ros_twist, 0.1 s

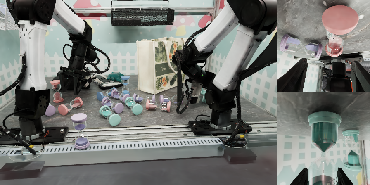R 236 -367 82, 44 -72 -54, 85 52 1, 42. L 212 234 81, -32 24 -91, -54 -84 -3, 60. Camera -560 28 346, 94 -9 -34, -9 -100 0

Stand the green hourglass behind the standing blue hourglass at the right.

right_twist: {linear: {x: 0.000, y: -0.004, z: 0.001}, angular: {x: -0.01, y: 0.00, z: 0.04}}
right_gripper: {position: 0.000}
left_twist: {linear: {x: 0.000, y: 0.000, z: 0.000}, angular: {x: 0.04, y: -0.03, z: -0.03}}
left_gripper: {position: 0.060}
